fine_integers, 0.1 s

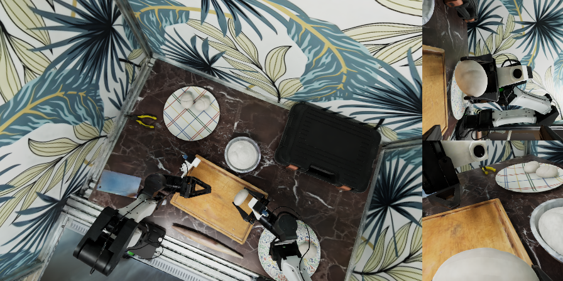R 293 -2 113, 25 93 -28, 95 -29 -10, 65. L 271 126 155, 27 -96 0, -1 0 100, 86. Camera 331 141 909, 14 6 -99, 42 -91 0
29314,-173,11254,-16775,-11490,-11560,6469,27133,12623,15485,15615,2041,2227,8554

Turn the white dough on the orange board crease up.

29184,-6,14829,-13878,-11421,-13188,5380,27789,9052,15111,15698,1625,1538,8622
